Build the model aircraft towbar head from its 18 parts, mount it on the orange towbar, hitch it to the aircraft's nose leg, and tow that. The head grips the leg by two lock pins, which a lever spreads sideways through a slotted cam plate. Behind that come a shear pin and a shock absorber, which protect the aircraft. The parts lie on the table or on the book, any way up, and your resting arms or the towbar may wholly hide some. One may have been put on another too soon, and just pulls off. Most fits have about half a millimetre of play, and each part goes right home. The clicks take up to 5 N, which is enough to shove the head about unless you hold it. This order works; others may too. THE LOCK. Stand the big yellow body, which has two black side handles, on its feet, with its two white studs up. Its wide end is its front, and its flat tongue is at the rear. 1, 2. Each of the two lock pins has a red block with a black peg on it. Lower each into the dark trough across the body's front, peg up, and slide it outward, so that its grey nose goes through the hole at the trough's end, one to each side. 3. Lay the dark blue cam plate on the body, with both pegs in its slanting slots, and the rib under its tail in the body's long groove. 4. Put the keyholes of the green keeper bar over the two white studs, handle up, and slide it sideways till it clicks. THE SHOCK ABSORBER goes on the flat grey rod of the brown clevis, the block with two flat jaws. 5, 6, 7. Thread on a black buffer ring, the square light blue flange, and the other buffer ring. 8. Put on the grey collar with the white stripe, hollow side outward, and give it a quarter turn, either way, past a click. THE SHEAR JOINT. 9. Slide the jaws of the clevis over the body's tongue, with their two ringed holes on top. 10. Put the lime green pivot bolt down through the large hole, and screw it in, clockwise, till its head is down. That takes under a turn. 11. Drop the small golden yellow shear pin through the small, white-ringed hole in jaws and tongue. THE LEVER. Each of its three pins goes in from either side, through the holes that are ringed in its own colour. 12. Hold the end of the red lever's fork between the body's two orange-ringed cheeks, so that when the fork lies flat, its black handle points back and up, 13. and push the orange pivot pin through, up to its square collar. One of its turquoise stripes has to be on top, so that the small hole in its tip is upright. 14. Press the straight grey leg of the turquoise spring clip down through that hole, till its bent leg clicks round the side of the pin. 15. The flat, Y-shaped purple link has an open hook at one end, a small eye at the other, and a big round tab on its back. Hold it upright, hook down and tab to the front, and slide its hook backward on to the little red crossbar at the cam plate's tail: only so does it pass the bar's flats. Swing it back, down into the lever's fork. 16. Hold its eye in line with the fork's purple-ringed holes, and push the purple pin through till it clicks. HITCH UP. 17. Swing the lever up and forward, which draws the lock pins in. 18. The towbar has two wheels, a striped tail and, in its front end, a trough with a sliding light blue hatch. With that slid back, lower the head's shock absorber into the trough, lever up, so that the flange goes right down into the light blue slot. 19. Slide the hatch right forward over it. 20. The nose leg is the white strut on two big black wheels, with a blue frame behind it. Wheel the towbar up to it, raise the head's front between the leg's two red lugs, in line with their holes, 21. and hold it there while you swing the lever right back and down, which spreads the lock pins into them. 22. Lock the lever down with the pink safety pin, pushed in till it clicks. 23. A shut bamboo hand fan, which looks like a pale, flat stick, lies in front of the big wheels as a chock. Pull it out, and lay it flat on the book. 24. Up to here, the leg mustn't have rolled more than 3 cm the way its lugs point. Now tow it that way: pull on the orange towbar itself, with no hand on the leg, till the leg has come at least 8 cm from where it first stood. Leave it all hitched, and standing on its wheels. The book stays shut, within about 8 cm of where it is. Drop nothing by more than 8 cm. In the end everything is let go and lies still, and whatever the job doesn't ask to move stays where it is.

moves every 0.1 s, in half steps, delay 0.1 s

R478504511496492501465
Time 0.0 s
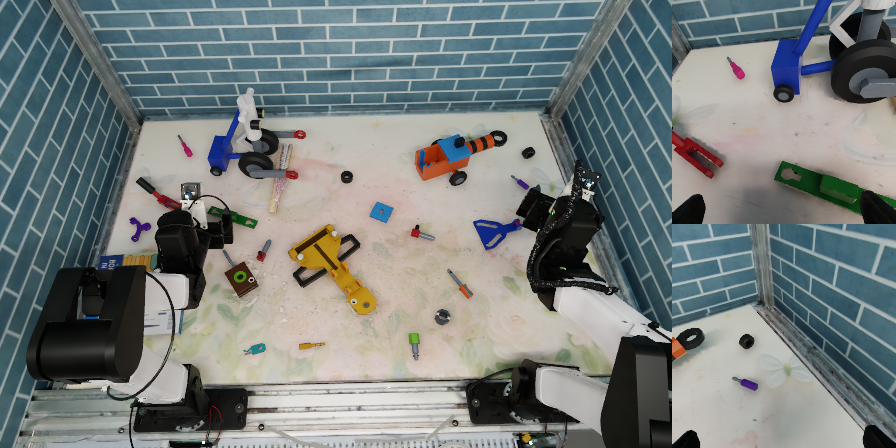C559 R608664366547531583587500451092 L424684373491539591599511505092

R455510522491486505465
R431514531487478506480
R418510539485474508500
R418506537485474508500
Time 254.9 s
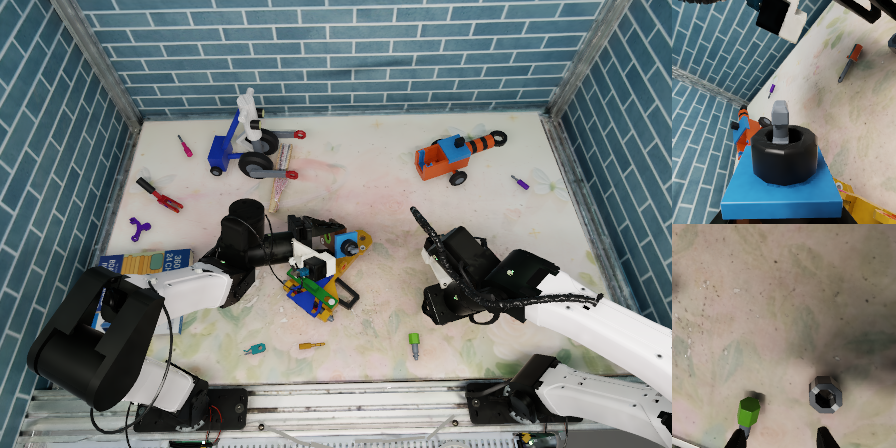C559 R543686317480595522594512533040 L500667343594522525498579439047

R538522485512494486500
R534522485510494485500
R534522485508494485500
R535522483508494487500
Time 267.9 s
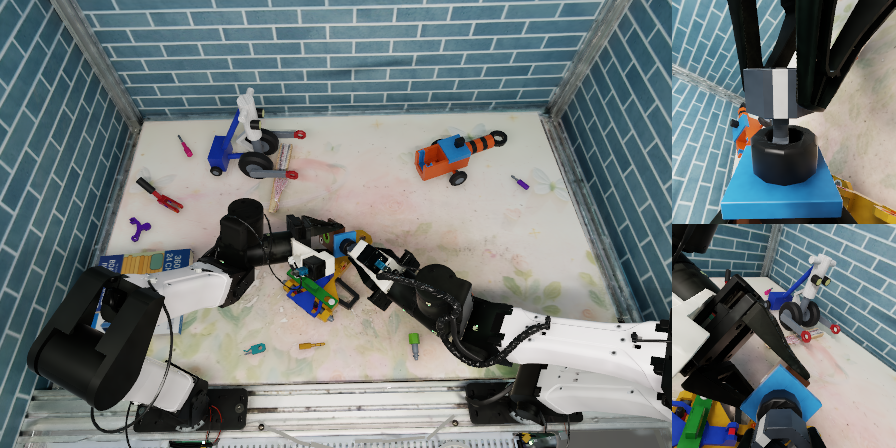C559 R504658333433523571563467570028 L499667343594522526498579438048

hold
hold
hold
hold
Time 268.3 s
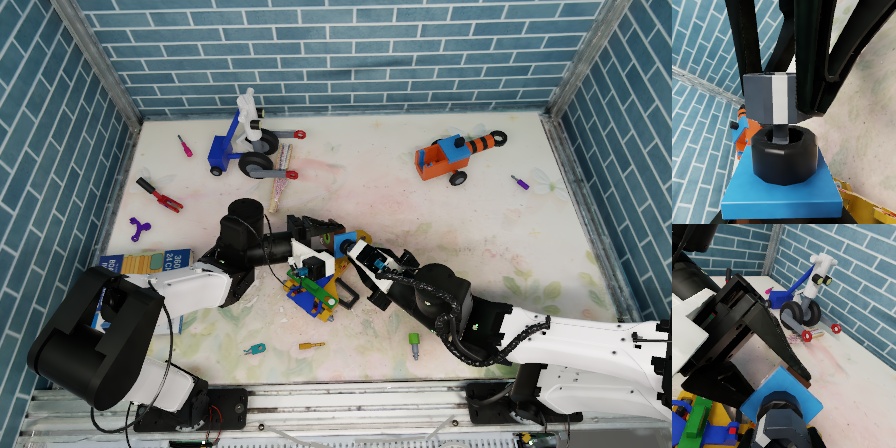C559 R504658333433523571563467570028 L499667343594522525498579438048

R499500504
R495504507
R493504509
R490506511500502500490
R490506513
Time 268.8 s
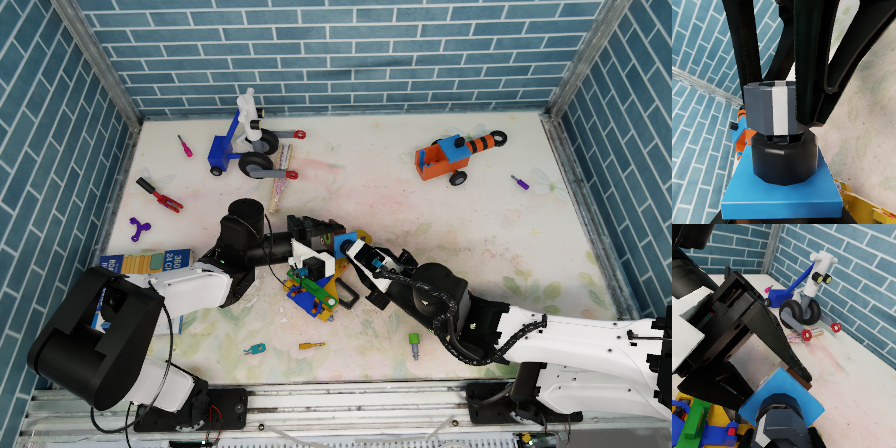C559 R503659334434524571563467570028 L500667343594522525498579438048

R492504511
R495502507
R495500503
R495500503
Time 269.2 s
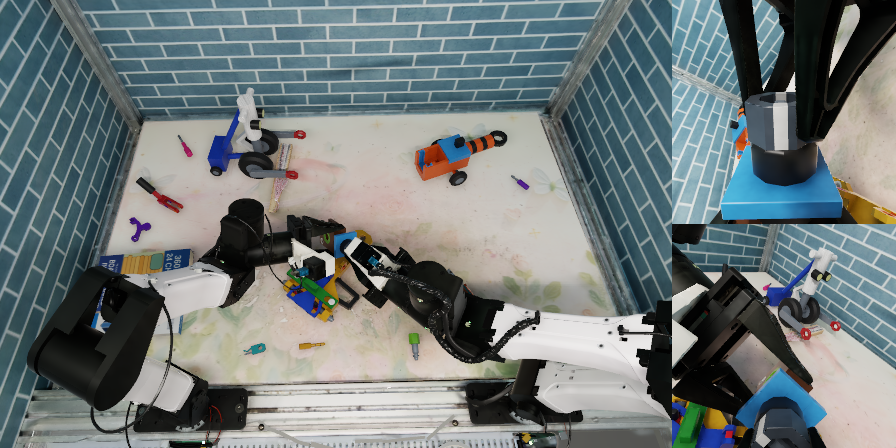C559 R502659335435524572564466569028 L499668343594522526498579438048

R495500503
R495500503
R496500501
hold
L501498496
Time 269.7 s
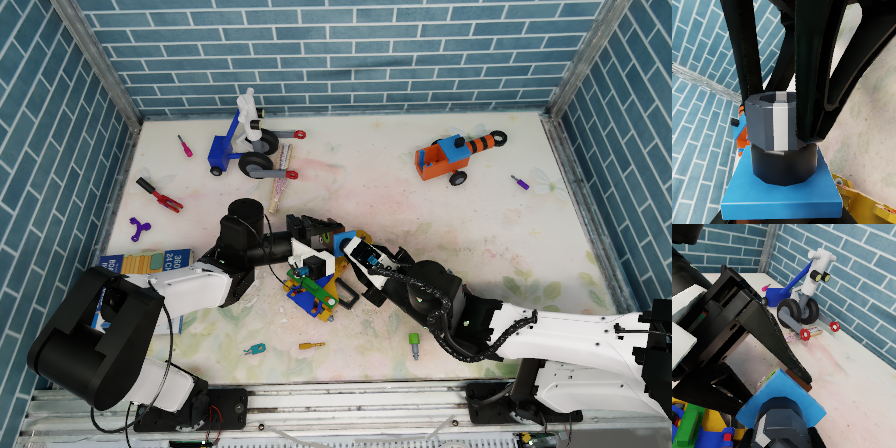C559 R502659335435524572564467569028 L499668344594523527498579438048

L501498496
L503498496
L503498496
L503498496
L503498496
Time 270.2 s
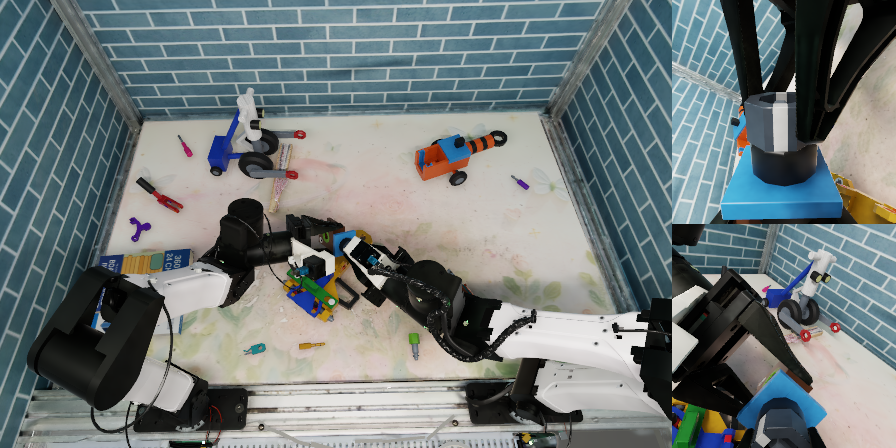C559 R502659335434523572564467569028 L499668344594523527499579438048

L503498496
L503498496
L503498496
L503498496
L503498496
L501498496
L501498496
L501498496
R504506501499500496490 L508494489502508498490
R506512503499502496490 L515488482503512496490
R506512503506494485490 L515488482503512496490
R504510501514486474490 L513488482503512496490
R504510501521478465490 L513488482503512496490
R504512499524474457490 L515490482503512496490
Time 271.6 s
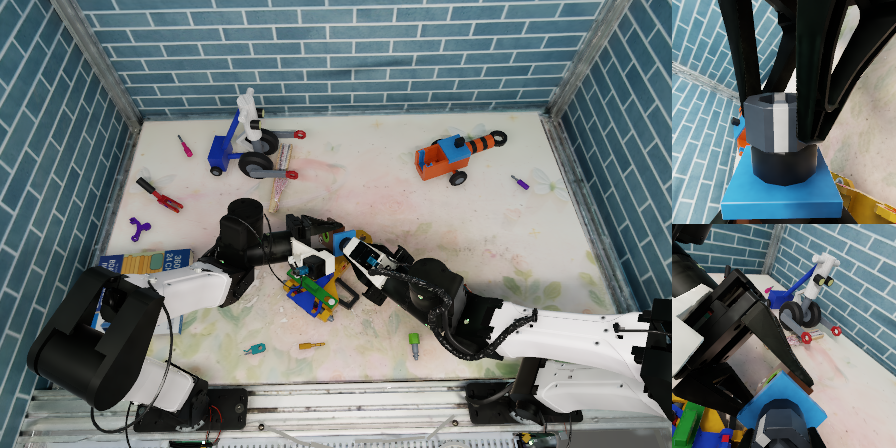C559 R502659335432524569558460571028 L499667344594522527499579438048

R502512498526472455490 L513490482503512496490
R502512498527472453490 L513490482503512496490
R502512498529470452490 L513490482501512496490
R502510498529470452490 L513490482501512496490
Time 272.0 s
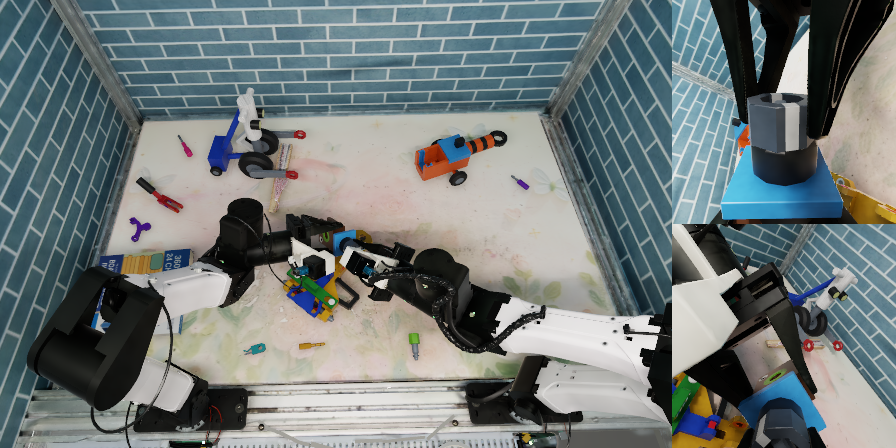C559 R502659335427527563540442571028 L499667344594522527499579439048

R502510498529470452490 L513490482501512496490
R502510498529472452490 L513490482503512496490
R504510499529472452490 L513490482501512496490
R504510499531472452490 L513490482501512496490
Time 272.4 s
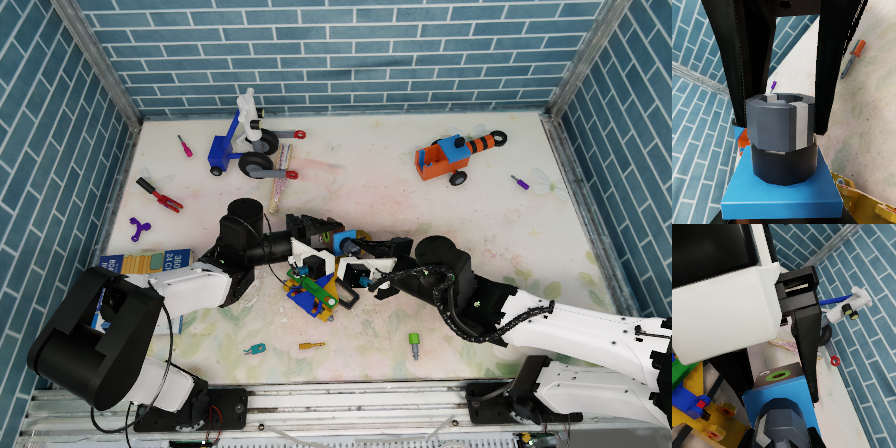C559 R501659335424533556517427566028 L499667344594522527499579439048

R504510499531470452490 L513492482501512496490
R504508501531470454490 L513490482503512496490
R504508501531470454490 L513490482501512496490
R504508501531472454490 L513492482501512496490
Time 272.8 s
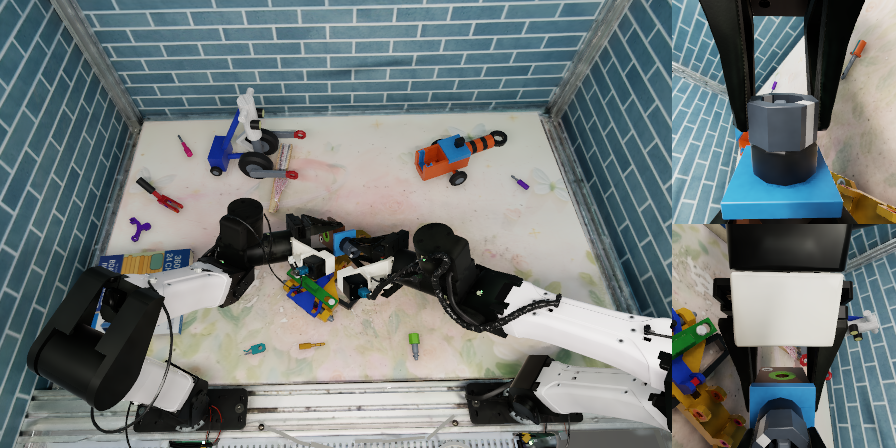C559 R501659335423540550493417555028 L499667344594522527499579439048

R504510501531472454490 L513494482500512498490
R504508503531472454490 L513494482500510498490
R505508505531472454490 L513494482500510498490
R505506505530472456490 L513494482500510498490
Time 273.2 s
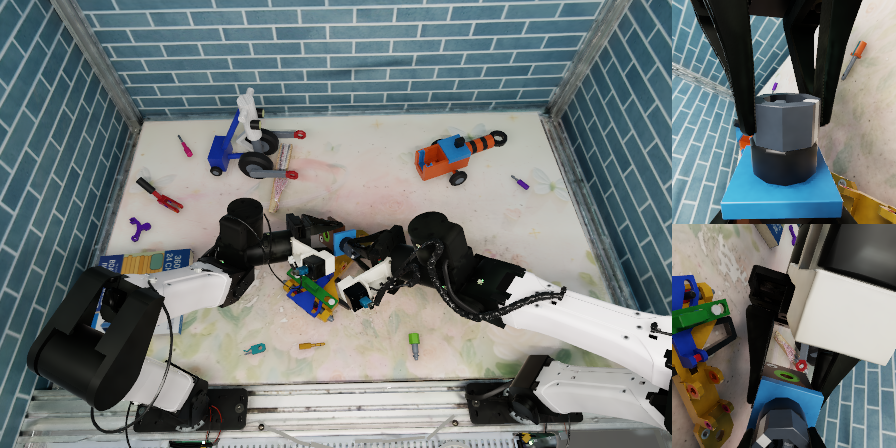C559 R502660334425549546469414541028 L499667344594522527499579439048

R503506505532470456490 L513494482500510498490
R502506502532470456490 L513494482500510498490
R500506502532470456490 L513494482500510498490
R502506502532470456490 L512494484500510498490
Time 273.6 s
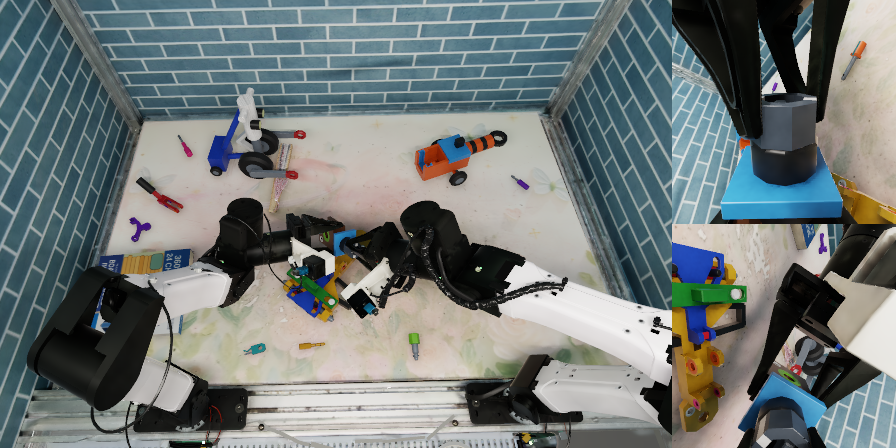C559 R502660334429556542449417523028 L499667344594522527499579439048

R500506500525476467490 L508498487498508498490
R500504500517484478490 L505500491498504500490
R500502500512492488490 L503504496498502500490
R498502498507496491490 L500506500498500502490
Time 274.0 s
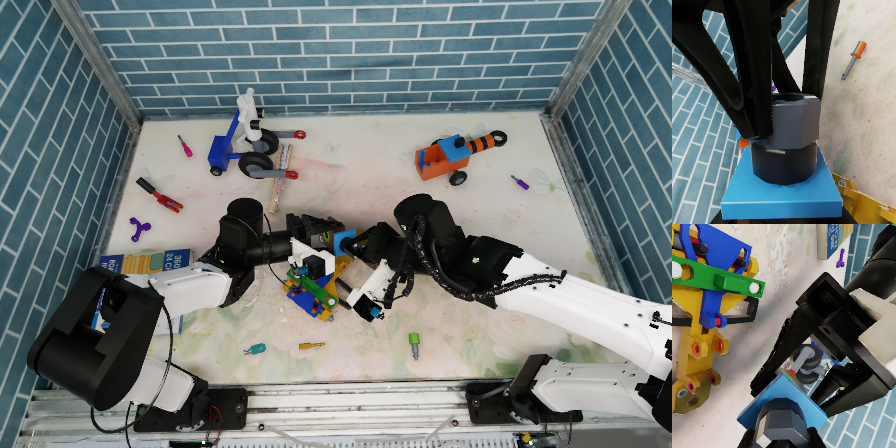C559 R502660334431560540438422511028 L499667344594522527499579439048

R498502498505498493490 L500506500
R500502500498504502490 L500506500
R502502502493510509490 L500506500
R502502502493510507490 L500506500
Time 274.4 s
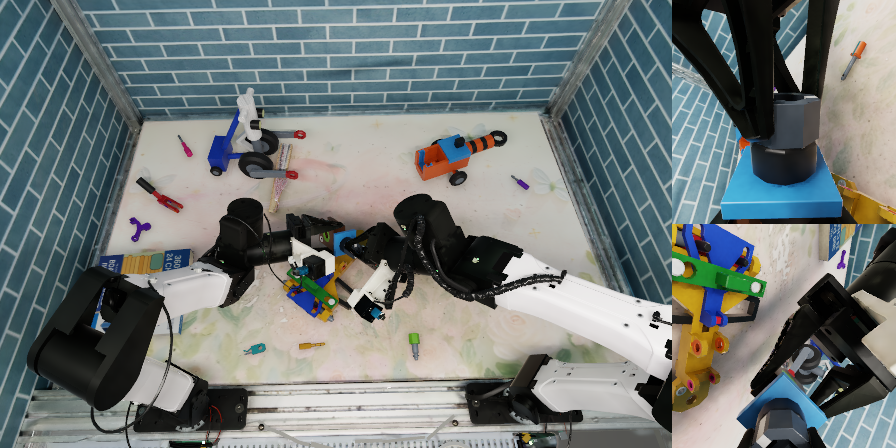C559 R502660334431560540438422511028 L499667344594522527499579439048

R500502500495508505490 L500506500
R498500500497504504490
hold
hold
